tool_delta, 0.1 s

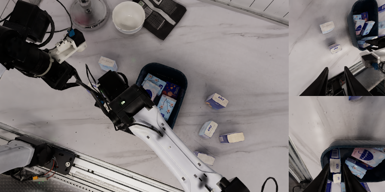R -24 660 77, 2 100 1, 36 -1 93, 32. L -201 577 179, 36 93 -3, 73 -30 -61, 39. Camera 751, 0 98 22, 100 0 0

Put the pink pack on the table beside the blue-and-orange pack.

R489497475501497501501 L500500500500500500501
